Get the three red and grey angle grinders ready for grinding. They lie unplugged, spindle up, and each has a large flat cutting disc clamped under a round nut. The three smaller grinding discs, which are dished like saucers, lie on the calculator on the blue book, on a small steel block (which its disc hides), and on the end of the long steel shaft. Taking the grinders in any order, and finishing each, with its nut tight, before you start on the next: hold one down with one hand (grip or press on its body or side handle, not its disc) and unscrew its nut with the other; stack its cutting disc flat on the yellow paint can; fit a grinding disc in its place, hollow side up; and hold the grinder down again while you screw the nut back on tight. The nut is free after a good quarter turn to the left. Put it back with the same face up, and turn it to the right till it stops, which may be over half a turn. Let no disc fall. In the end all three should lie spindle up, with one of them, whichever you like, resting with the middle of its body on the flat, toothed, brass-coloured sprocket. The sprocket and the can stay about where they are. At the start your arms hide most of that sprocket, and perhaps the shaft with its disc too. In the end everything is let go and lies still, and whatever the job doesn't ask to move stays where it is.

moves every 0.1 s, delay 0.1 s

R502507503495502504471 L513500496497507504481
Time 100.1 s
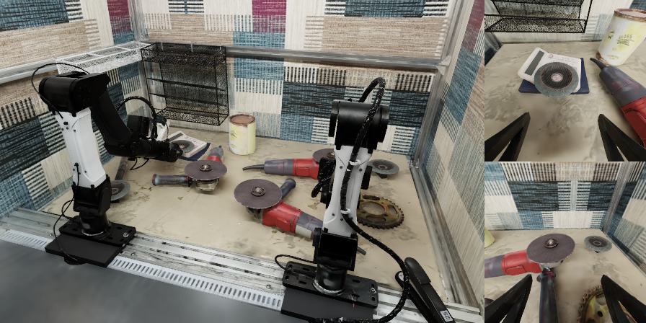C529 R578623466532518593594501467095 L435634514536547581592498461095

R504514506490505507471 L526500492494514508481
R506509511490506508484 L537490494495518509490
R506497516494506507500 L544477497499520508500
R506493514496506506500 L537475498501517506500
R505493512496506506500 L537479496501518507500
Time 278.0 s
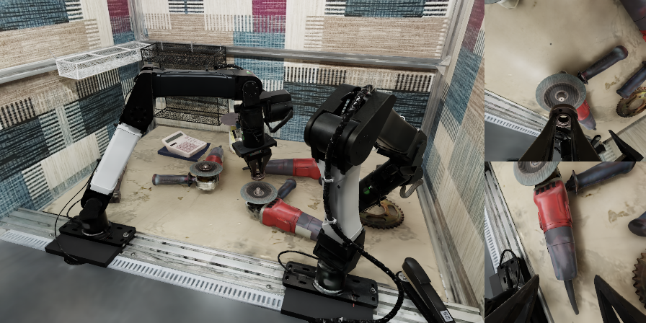C529 R560630415449582527570521568076 L511617443511599508590487541021

R502506496500497497500
R501507497498498498500
R502506497
R502505498
R502505498
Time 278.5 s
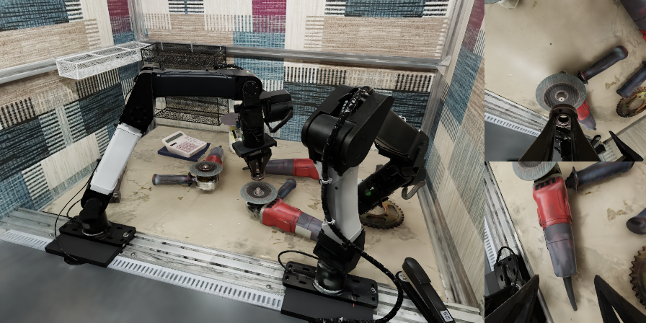C529 R560630414450583526570521569076 L511617443511599508590487541021

R502505498
R502505498
R502504499
R502503500
R501502501
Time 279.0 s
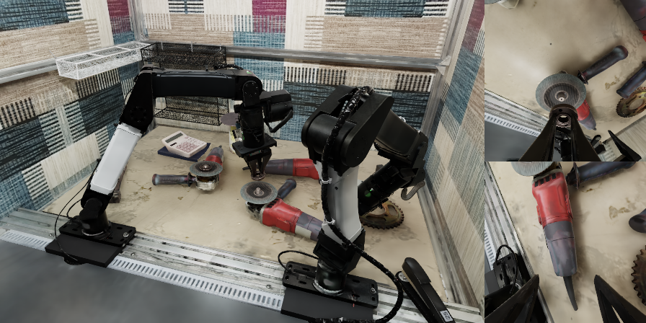C529 R560631414451583525569520569076 L511617443511599508590487541021

R501501500
hold
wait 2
R498505500501495500500 L501504499499500501490
R495510500502490499500 L502508497499501503490
R493515500502485498500 L502512495499501504490
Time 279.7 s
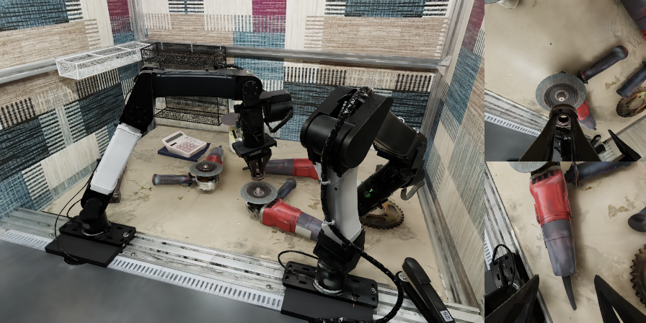C529 R560633414452584525568519571076 L511617443511599507590487541021

R492518500502482497500 L503516494499502505490
R491522502502486500500 L503522495499502506490
R489526504502491504500 L504526495499502507490
R490526504501495504500 L503521498499501505490
R491523506503497502500 L502514502500500503490
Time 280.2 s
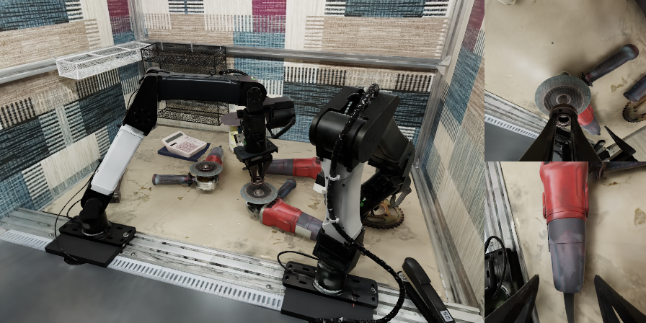C529 R555642413446583515556522580076 L511622442505600506591492541021

R497515505503498499500 L502508502
R501509503502499498500 L501506502
R502504503 L501507501
R500502502 L500507501
R499502500500499500462 L500507501
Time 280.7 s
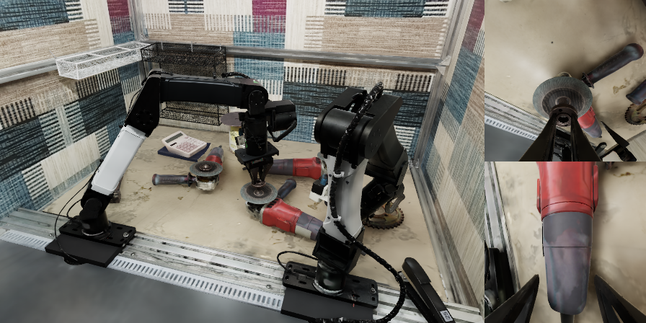C529 R555645414449584516555518581076 L511622442506600506591492541021

R499501500499499501462 L500507501
R498501499499499501479 L500506501
R498501499499499501491 L500506501
R498501499499500501491 L500506501
R499501499499500501491 L500504501
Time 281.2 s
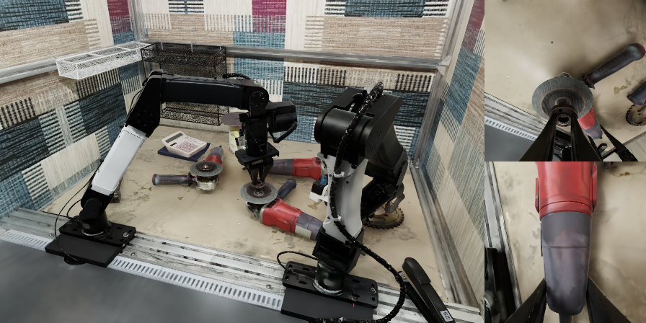C529 R555645414449584516555518582048 L511624442505600506591493541021

L499514501500500504490
L498526501499500507490
L498527501499500508490
L498522501499500506490
L501515501500500504490
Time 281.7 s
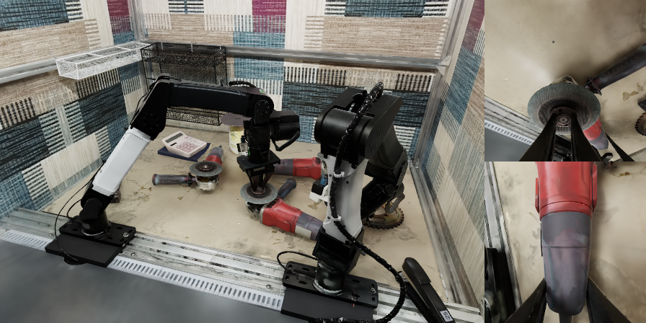C529 R555645414449584516555518582048 L511628442500600505591498541021

L504515502500500503490
R499502499 L504515502500509503490
R500503498 L503516502500518503490
R500503498 L502518502500522504490
R500503498 L501521502499522505490
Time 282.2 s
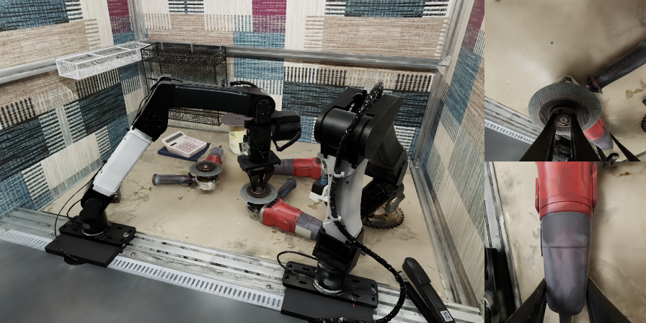C529 R555645414449584516555518582048 L511628442499600505595499531020

R501504498 L500524502499522506490
R501504497 L500526502499521507490
R501504497 L500526502499529507490
R500504497 L500526502498537507490
R500504497 L499526501498548508490
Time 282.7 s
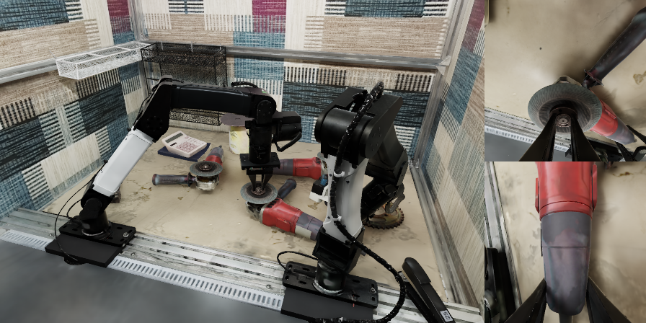C529 R555645414448584516555518582048 L512629443498600505600502501020

R500504497 L499526501498556508490
R500504497 L499526501497566509490
R500505497 L499525501497574509490
R500505497 L499525500497580509490
R500505497 L499525500497583510490
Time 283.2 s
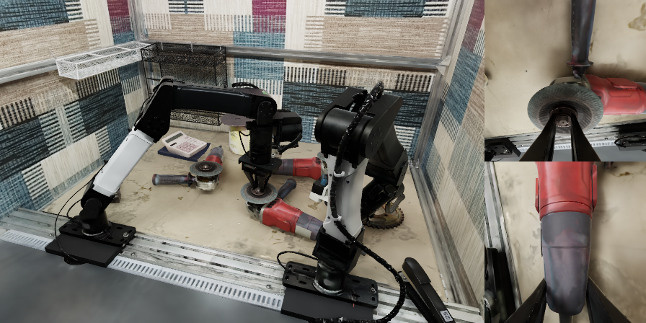C529 R555645414448584516555518582048 L512629443498600505573505432020

R500505497 L498526500498571509490
R500505497 L499526500498559508490
R500505497 L499526499498544508490
R500505497 L499527498498535508490
R500505497 L499526498499528508490
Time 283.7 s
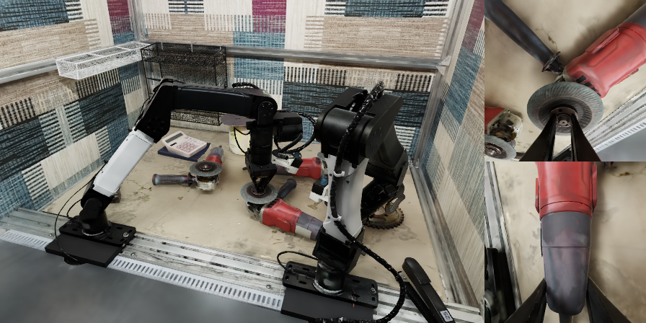C529 R555645414448584516555518582048 L512629442498600505514505401020

R500505497 L499526499499523507490
R501505497 L499526500499520507490
R500500500500500500490 L500500500500500500490
L500500500500500500490
R500499500
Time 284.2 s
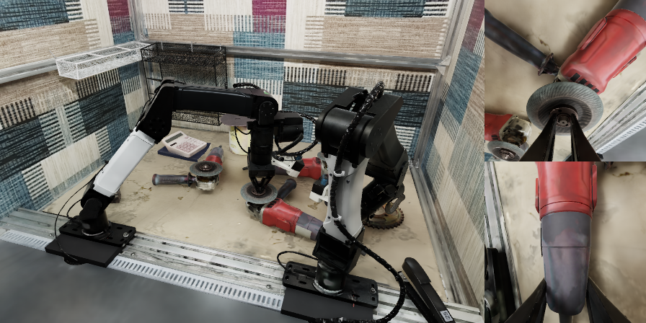C529 R555645414448584516555518582048 L512629442497600505505505400020

hold
L501501500500504500490
L501501500500508500490
L501501500500512500532
L501501500500515500532
R501499500500501500530 L501501500500517501527
R501499499500500500530 L501501500500515500500
R502499499500501499520 L498498499500511500509
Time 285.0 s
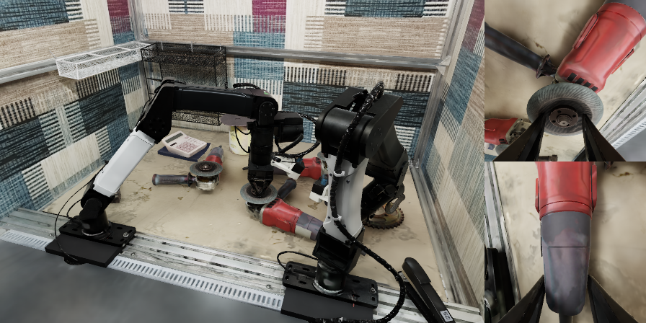C529 R555645414448584516555518582076 L513629442497600505492505400051

R503499499500502499500 L496495498500507500508
R510488500500501498500 L497482498501505496505
R517477500500500496500 L499469498502503492500
R518470502500506497500 L497465504502501491500
R515467502501512498500 L496462510502500489500
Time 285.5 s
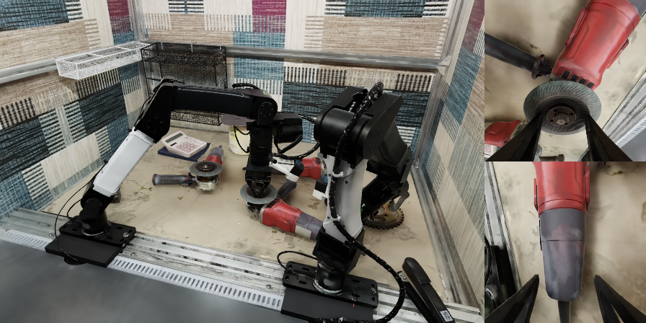C529 R559641415452586518558515580076 L512628441498600505487505401059

R508469499500518502500 L494464514502499490500
R505470499499521504500 L493467517502498490500
R499477505499515503518 L490465523502496489500
R491483511500509501518 L485461527503494488500
R488489512501505501510 L487460525503495488500
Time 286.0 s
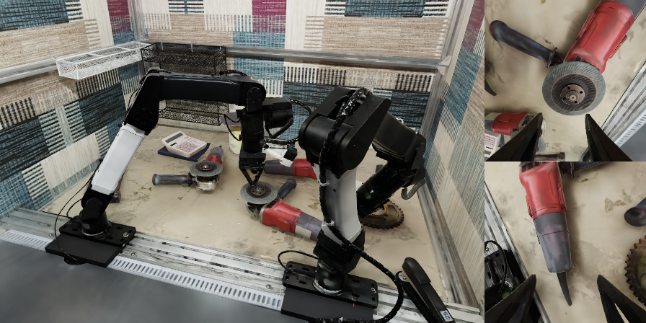C529 R562633414458587525572515568093 L507620448504600506492506401059

R486492515502502499500 L486457526503495486500
R486494516502502498500 L485458526503495486500
R487496516502501497500 L485463523503495488500
R487498516503501496500 L484460522503495487500
R486500517502502495500 L482459520504495487500
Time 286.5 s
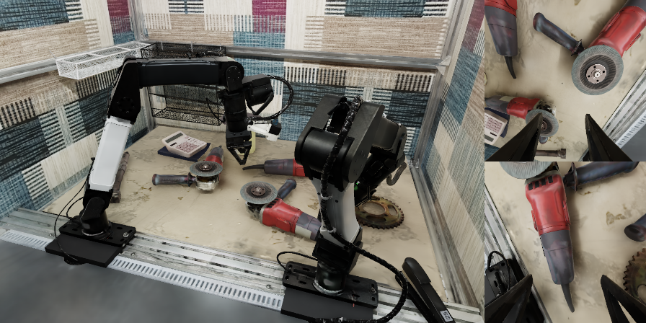C529 R556630418460588524571513570093 L500609458513599510503510401059

R491501514502502496500 L487467513503497489500
R491499515502503495500 L490468509503498490500
R491498517503503494500 L493471505502500491500
R485496519504501493500 L495477502502500492500
R484495521506502493500 L496480501501501493500
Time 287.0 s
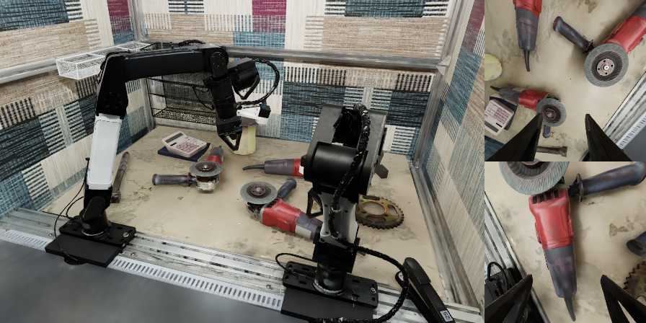C529 R548630422464591523568509572093 L495602463518597513508512401059

R483494523507503493500 L498482499501501494500
R483493523508503494500 L499485499501501494500
R490494520508504495500 L499486499501501495500
R492494518508503497500 L500486499501501495500
R492495517508502497500 L500486500501501495500
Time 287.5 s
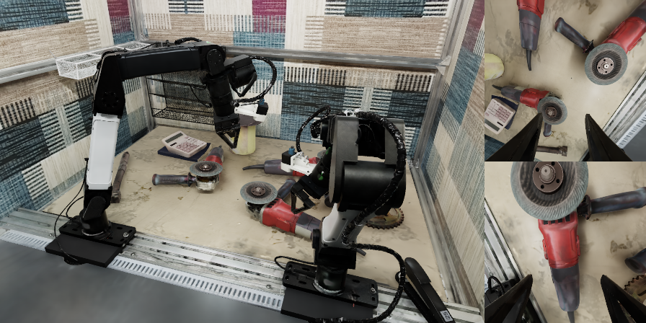C529 R541628425470592525568502574093 L494600463520597514508512401059

R489495516508499498500 L501490500501500496500
R492495515507499498500 L502494501
R494494513507500499500 L503498501
R494494512507500500500 L503500501
R494493512507500500500 L503500501
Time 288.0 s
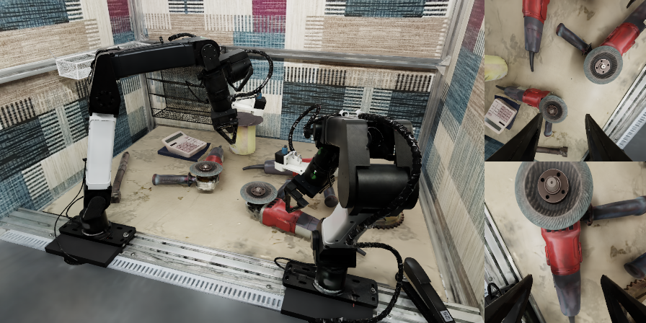C529 R537628426470592525565500576093 L494598462523596514508513401059

R495496511505500501500 L503500501
R495498509503500502500 L502500501
R495500507502499502500
R495500507502499502500
R495499508503499502500
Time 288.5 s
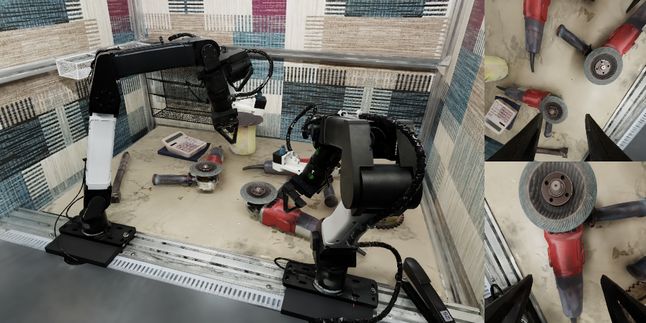C529 R536628426470592524565501576093 L494597462523596514508513401059

R496498508504499502500
R496497508504499502500
R496497508504499502500
R496497508504499502500 L500502500
R496497508504499502500 L500502500
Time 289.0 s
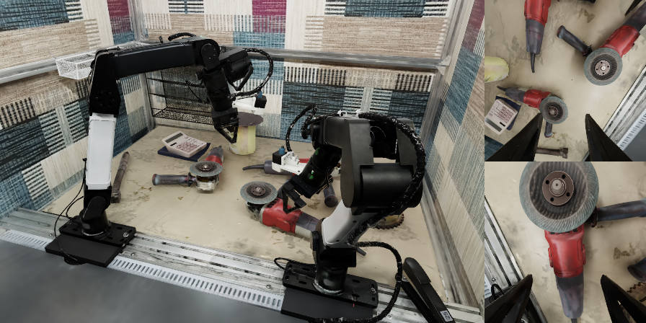C529 R536628426470592524565501576093 L494597463524596515508513401059

R497498507503499502500 L500502500
R497499505 L500502500
R498499503 L500502500
L500502500
L500502500
